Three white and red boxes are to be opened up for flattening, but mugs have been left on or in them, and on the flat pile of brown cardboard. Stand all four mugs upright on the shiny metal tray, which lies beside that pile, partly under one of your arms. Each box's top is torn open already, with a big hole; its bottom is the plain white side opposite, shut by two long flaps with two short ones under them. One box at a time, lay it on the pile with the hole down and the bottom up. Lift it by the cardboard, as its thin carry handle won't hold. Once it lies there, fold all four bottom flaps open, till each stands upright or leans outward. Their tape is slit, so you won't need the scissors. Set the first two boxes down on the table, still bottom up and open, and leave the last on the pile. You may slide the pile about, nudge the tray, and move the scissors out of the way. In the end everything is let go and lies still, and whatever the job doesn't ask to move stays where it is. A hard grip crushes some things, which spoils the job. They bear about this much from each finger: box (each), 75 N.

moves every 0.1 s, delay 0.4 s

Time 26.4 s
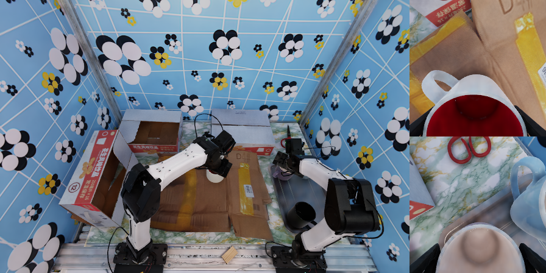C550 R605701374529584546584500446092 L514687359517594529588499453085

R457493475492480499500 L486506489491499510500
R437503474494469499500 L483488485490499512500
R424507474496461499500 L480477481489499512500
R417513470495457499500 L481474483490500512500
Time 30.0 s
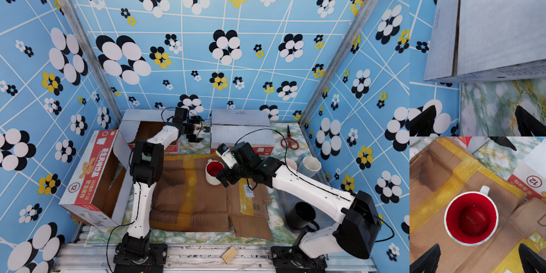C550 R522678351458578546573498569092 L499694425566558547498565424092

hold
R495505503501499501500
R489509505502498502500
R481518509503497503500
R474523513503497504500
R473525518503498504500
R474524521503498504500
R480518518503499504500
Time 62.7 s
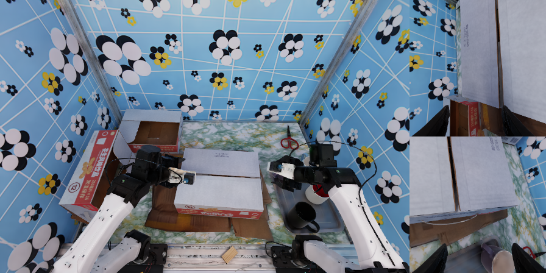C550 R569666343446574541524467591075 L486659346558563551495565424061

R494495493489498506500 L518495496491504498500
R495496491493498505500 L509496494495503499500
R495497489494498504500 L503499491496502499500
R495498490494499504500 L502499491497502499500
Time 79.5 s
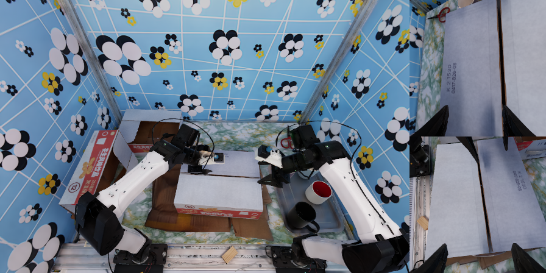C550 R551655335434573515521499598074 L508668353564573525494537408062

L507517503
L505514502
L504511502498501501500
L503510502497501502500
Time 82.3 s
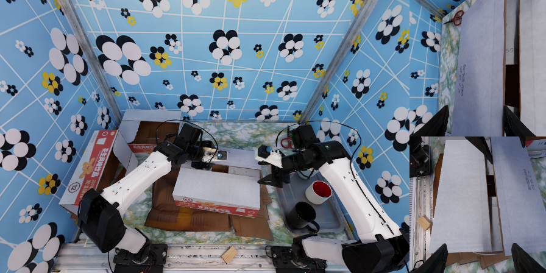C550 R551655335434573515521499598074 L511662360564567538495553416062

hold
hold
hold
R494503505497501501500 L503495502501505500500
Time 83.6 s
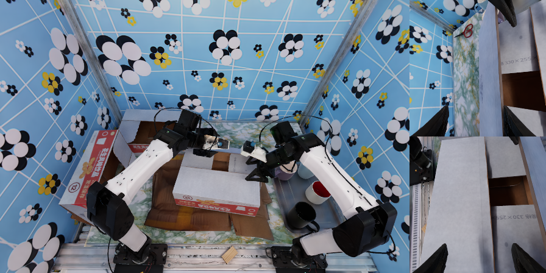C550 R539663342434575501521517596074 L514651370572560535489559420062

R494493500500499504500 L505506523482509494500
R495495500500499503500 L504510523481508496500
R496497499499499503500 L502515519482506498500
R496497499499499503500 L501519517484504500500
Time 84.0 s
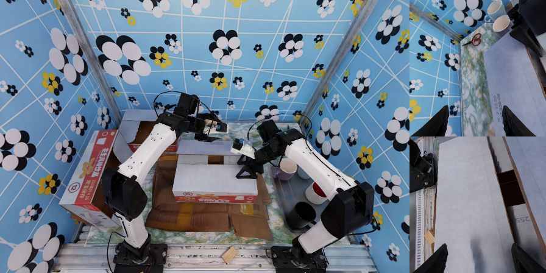C550 R534668345434575495521525595074 L517644383579554528489558420062

R497497499 L500518508487502501500
R498498499 L500514503490502500500
L493503498497500502500
L487493497503498503500
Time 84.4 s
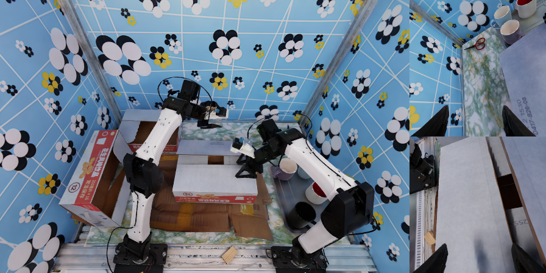C550 R533667345432574495520525595074 L519644396582553521488553416062

L474484493509494507500
L462472489514490511500
L463463483514492508500
L471460481512494504500
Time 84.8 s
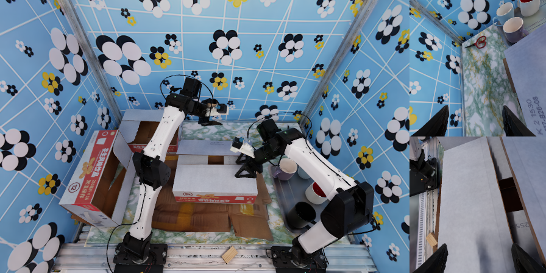C550 R533666345431572494519526595074 L519646399582554521487552416062

L482479485505497502500
L490499492499498503500
L493510497496499503500
L494512497495499502500
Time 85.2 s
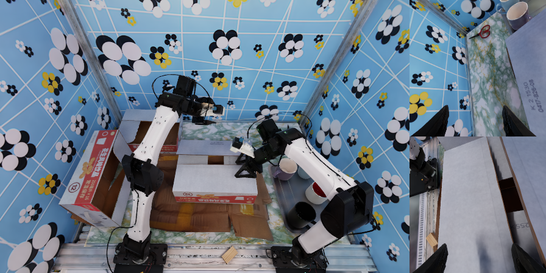C550 R533666345431572494519526595074 L510635396576555535489563423062

L495511497495499502500
L495511497495499502500
L495509496495500501500
L496508497496500501500
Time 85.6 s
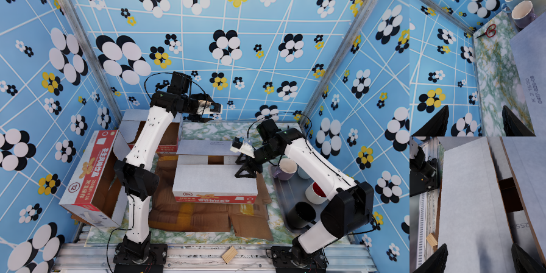C550 R533666345431572494519526595074 L509632395575555538489566425062

L498505497
L500501497
L502498498
L502498498
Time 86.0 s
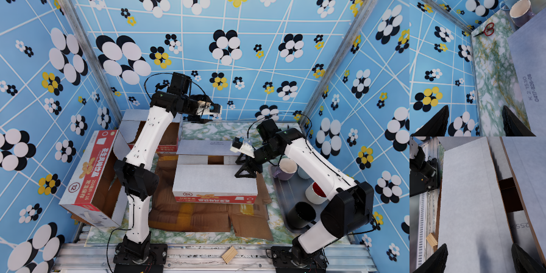C550 R533666345431572494519526595074 L508635394573557536489563423062

L502497498
L502497499
L502497499
L502497499
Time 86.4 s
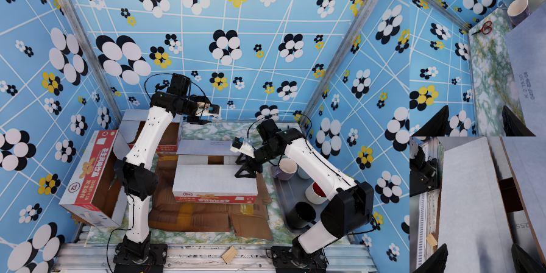C550 R533666345431572494519526595074 L507636394573558536489562422062

L502497499
L501497499
L502497499
R498500501506499502500 L501499496501499499500
R495499501511497505500 L500501494
R490499497520495509500 L497510483500495499500
R487495492528492512500 L496513474499491499500
R486494489530491513496 L494523459496488500500
R487494490529491513500 L493526454495486501500
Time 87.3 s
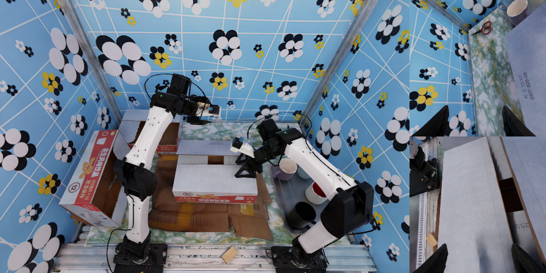C550 R532667345431572495519525595074 L507638393573559535489561421062

R492503494519494509500 L491530455494486502500
R496511495511496506500 L491533460493487503500
R498515497505497503500 L494528478497490502500
R500517495502497502500 L497524492501493501500
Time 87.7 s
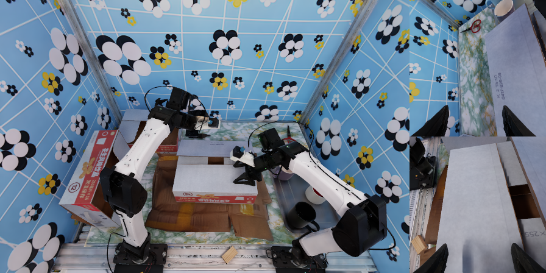C550 R530669340425566505511505599071 L505648377570563533492553416062

R500509496502498502500 L500518511507495499500
R500506496 L503515522512498497500
R501505495 L504512526514499496500
R501505495 L504510527514500496500
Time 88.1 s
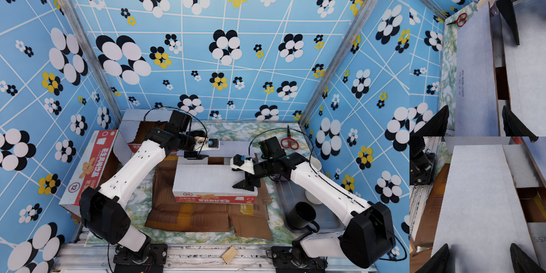C550 R530674339423564507509500600071 L504658364567567533496547412062

R502505495 L501501522508501496500
R502505495 L497493518501503497500
R502505496 L497483520498503496500
R502505496 L497473527499503496500
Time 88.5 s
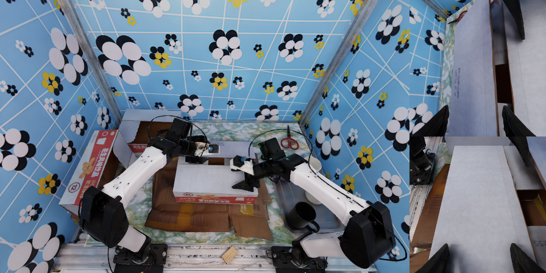C550 R529674339422563507508499600071 L505664367569562537496554416062

R502505497 L497469533502502496500
R502504498 L497473533502502496500
R502504498 L498479534503503496500
R502504499 L500481536504504495500
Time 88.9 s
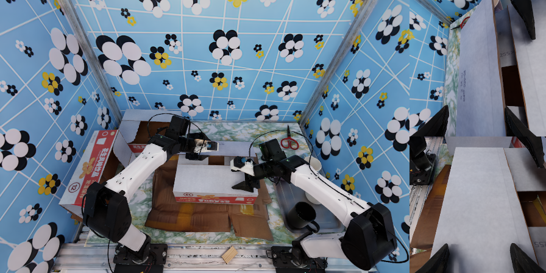C550 R529674338421561507507498600071 L505659372573559535496554416062

R502497497498500498500 L500484539506504495500
R503490495497500497500 L501487541507504494500
R503480495496500497500 L501494543508503496500
R502472496496500497500 L501498546509502497500
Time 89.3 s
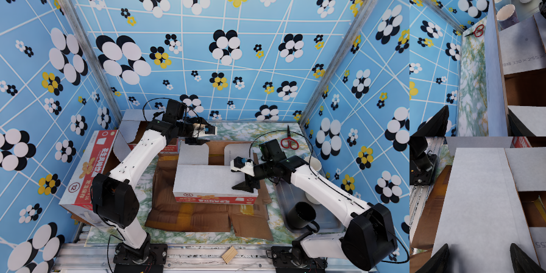C550 R529674338421561507507498600071 L505648383577552536497559420062

R500473507495500497500 L500502543507500498500
R499478516493498496500 L499506537506499499500
R500488527486498492500 L498505525504498500500
R504494532480498489500 L498504516
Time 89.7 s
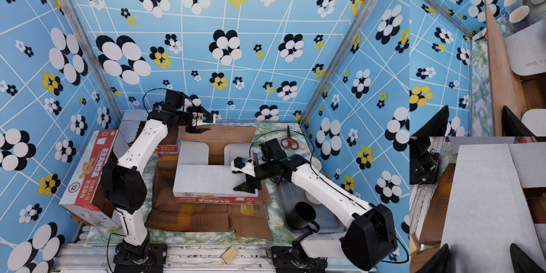C550 R530673336423564504507503600071 L506645394581547536498564423062

R498495534479500491500 L498501511
R493495531479501493500 L498501510
R478496519479502498500 L498501510
R466496513480504501500 L497503510
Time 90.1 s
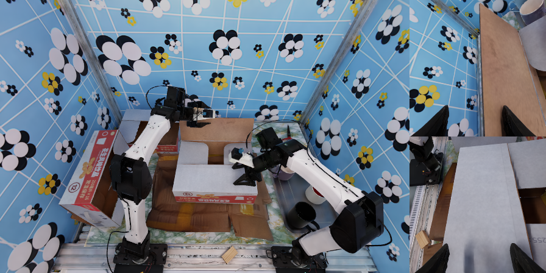C550 R530669343430571492506517598071 L506646403581544538498567426062

R461498504481504504500 L492502504498496504500
R457497499483503506500 L487501498494494507500
R468500497490503507500 L482495491491492510500
R478503498497502508500 L479493487490490512500
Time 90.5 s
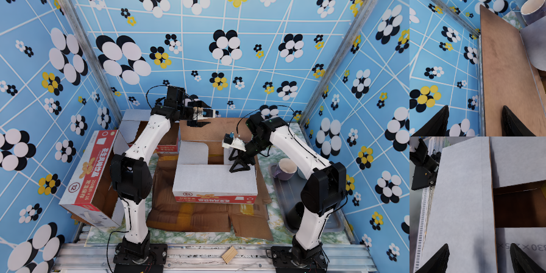C550 R526671353435573479510535593071 L506646404581543539499568427062

R486506495499502508500 L479493488489486509500
R489505493501502508500 L480496490488482506500
R494494488498502503500 L481498490485473499500
R497485484494501499500 L482490487485466494500
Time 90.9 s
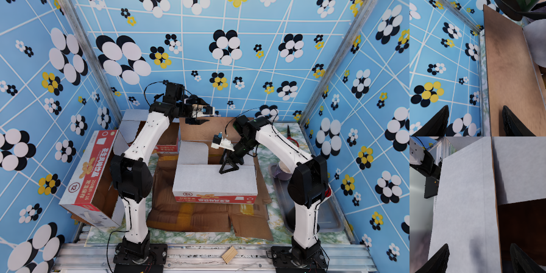C550 R517675350435569469510548587071 L503640403577548542499567426062

R497475485494501497500 L484488481485462489507
R498466488497502498500 L489488480487460486507
R496459492507502499500 L490498480486459485508
R494455495517502501500 L488506482484458485505
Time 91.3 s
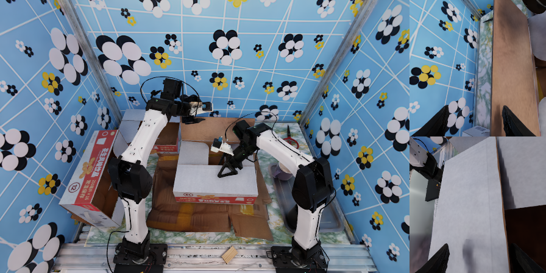C550 R516676347432566469508548587071 L497642402566557550513557419062

R492449491528502501500 L486511482483457485507
R490446489537502502500 L485511480484457485505
R490451483540502502487 L484511478484457485506
R490459481541503502487 L484510476485457486500
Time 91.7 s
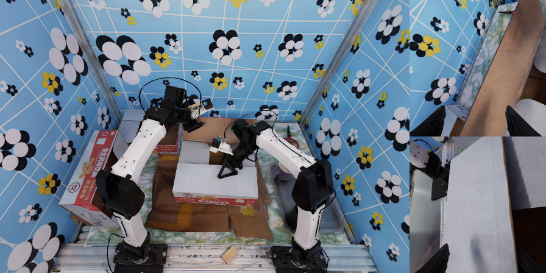C550 R516670344435570470511548587071 L496642394552559562546542422072

R490469479540505502482 L483512475485458487506
R490474480540506502489 L482516472484458488505
R491479482537507504488 L482519471484459490507
R491480484535507505494 L482520469485460492500
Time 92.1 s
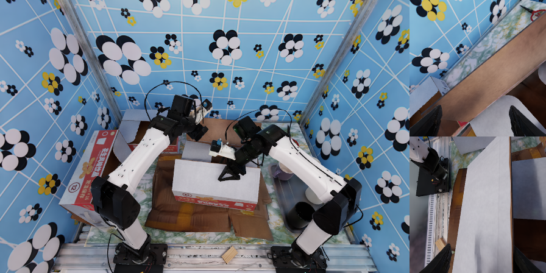C550 R515657333437577494508514599058 L495646388536564568576522439080

R491488484524503506495 L484521469487462495505
R491493482514500505500 L486522470489464498500
R491492494507501505500 L491523473492471503500
R491492501503502505500 L495525477495476508500
